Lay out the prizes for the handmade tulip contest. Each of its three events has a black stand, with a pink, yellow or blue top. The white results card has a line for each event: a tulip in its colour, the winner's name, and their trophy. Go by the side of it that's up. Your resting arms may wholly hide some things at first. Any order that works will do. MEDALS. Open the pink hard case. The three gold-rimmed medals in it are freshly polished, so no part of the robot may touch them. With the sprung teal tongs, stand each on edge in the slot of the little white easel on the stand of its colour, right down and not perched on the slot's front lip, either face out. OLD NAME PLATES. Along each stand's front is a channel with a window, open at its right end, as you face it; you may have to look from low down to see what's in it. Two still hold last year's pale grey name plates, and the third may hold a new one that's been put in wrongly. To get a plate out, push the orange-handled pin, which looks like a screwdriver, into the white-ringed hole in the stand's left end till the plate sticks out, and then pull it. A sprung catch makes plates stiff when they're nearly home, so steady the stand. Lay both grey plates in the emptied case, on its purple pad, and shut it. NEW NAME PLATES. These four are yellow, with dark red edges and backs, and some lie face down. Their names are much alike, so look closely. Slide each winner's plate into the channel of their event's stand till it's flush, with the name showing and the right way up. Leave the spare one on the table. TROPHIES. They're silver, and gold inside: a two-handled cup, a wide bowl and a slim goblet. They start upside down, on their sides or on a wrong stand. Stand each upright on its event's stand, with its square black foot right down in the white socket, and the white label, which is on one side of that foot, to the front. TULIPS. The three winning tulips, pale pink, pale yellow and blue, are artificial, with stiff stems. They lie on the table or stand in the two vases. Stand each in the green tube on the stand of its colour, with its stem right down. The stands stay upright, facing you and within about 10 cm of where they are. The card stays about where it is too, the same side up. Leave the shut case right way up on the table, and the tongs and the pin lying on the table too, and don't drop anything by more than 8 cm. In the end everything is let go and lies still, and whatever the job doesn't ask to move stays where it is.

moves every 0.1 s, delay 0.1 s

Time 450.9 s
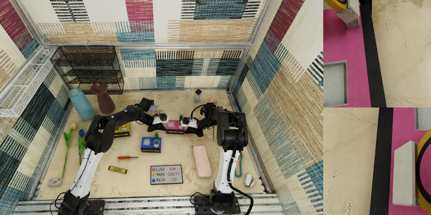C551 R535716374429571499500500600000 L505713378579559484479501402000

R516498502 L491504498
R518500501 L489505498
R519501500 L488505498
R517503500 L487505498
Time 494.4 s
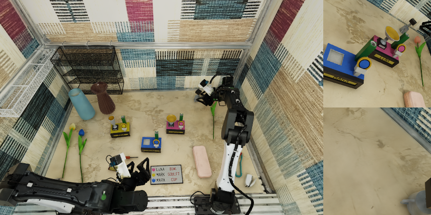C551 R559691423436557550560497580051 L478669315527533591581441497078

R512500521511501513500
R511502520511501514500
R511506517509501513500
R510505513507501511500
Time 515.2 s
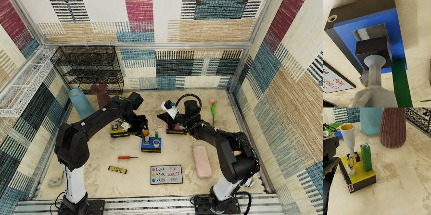C551 R495674375410527535537504593000 L480689357542590489532497595043

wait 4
L500501500
L499503501499500501490
L499504501
L498505501499499501490
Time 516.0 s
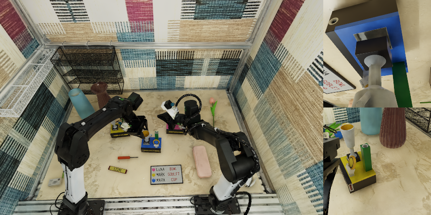C551 R495674375410527535537504593000 L479690357542590488531498595043

L499501501
hold
hold
hold
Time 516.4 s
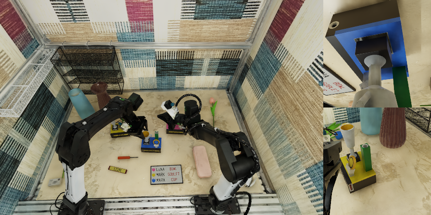C551 R495674375410527535537504593000 L479692357542590487530499595043

L500501500499500500490
L500504500
L500506500498500501490
L500507500
L500505500
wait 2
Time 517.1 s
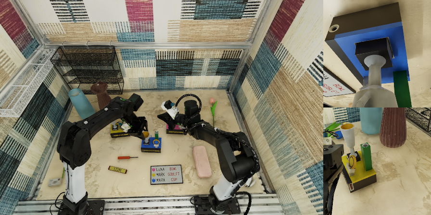C551 R495674375410527535537504593000 L479693357542590486530501595043

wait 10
L500500499
R500500499
L500500499499500501522
L500500499499500501522
L499499499500500501520
L499494499
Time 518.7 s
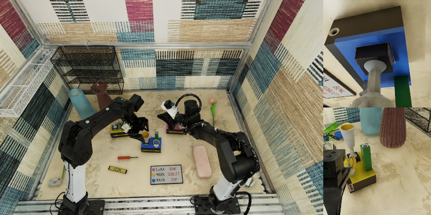C551 R495674375410527535537504593000 L479696357540590484530504595064

L499489500
L499489500
L494477502
L489464504
L483453504504504500500
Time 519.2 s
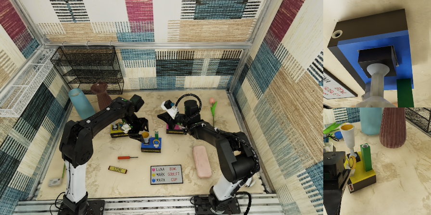C551 R495674375410527535537504593000 L479694357540590483530504595064

L477450502504506502500
L477459497503508503500
L470468491504512505500
L463475487507516507500
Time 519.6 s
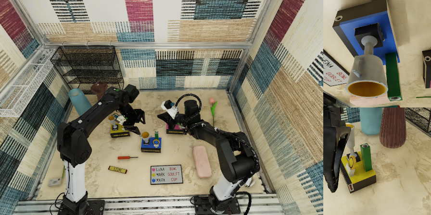C551 R495674375410527535537504593000 L474680360540591487533499594064

L463479489507515506500
L459482491510516506464
L456488492511516506464
L452493491511517507482
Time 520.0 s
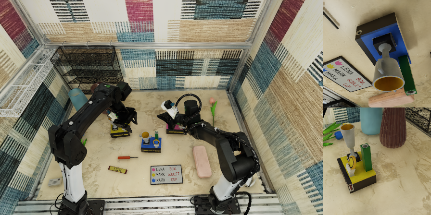C551 R495674375410527535537504593000 L464674358534593488545495589038

R493500501501497501500 L450501491508517508500
R486501502502495503500 L450506492507517509500
R480502505504493504500 L451510492505517509500
R481500506504494504500 L462508493504514508500
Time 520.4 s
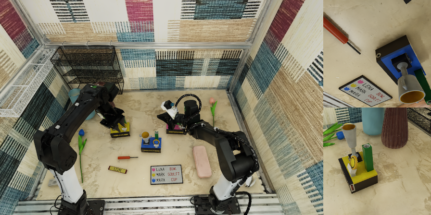C551 R494676375409526532534505594000 L447674355526596491557493582028

R478495506505493505500 L462508494503514507500
R477491507507492506500 L460510493502514508500
R475492509507491507500 L454513492501514508500
R480495506506493505500 L462511493501512507500
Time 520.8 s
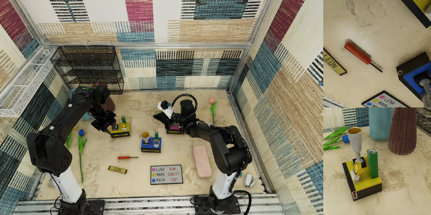C551 R489676376406522527528503596000 L438677354520597490564495576028

R487495503504496504500 L463511493500513507500
R492493502503498503500 L462512493499514507500
R494493503503499502500 L456515492498514507500
R494495503 L463512493499512506500
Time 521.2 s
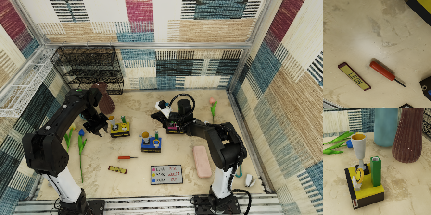C551 R486676377405518524525501597000 L426681352513598486571500570028

R494496503 L464513494500513506500
R495498502 L463515495503514506500
R498501501 L457518495504514506500
R500502501 L463513498505512505500
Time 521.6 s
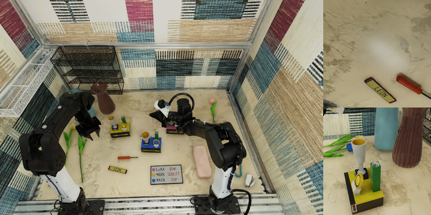C551 R484675377404517523524500597000 L415686349508598483577505564028

L464513501506513505500
L463515502506514506500
L457519499506515506500
L464515501505513506500
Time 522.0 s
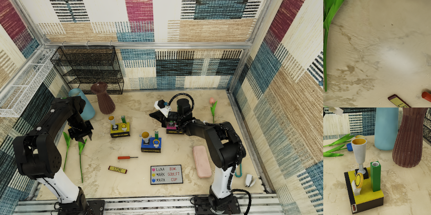C551 R484675378404517523524500597000 L404690347504599484582506557028

L463515502506514506500
L462516503507515507500
L456519500506516507500
L463515501506513507500
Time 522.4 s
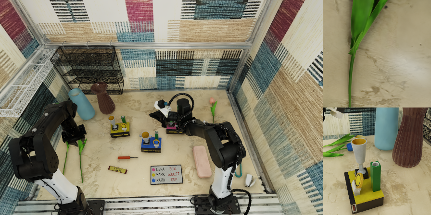C551 R484675378404517523524500597000 L393696346499599486587507549028

L463514503506515508500
L464514504507517508500
L463514503506516508500
L465513503506515508500
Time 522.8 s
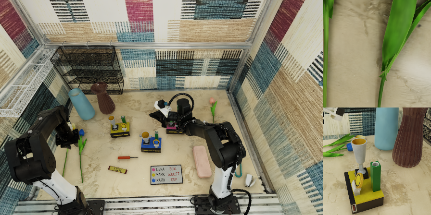C551 R484675378404517523524500597000 L382702344493599490592510538028

L474508505505512507500
L478506505505512507500
L480504505505512506500
L481505503505511506500
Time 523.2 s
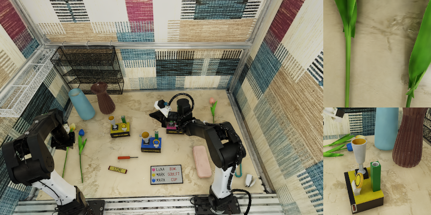C551 R484675378404517523524500597000 L376704344489599493595512530028

L482503503505510506500
L484502503504509506500
L484502504504508506500
L484502503504508506500
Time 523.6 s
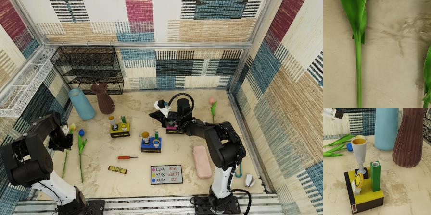C551 R484675378404517523524500597000 L373706343487599496596514523028

L485503502504507506500
L488501502504506505500
L490499504503504504500
L492498504503503504500
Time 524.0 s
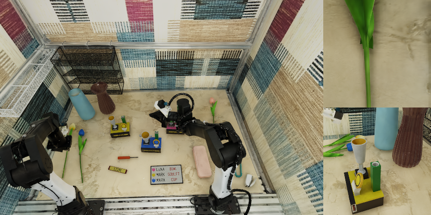C551 R484675378404517523524500597000 L371707343485599498597515518028

L493498504503502504500
L493498504503502503500
L494498503503501503500
L495499502502501503500
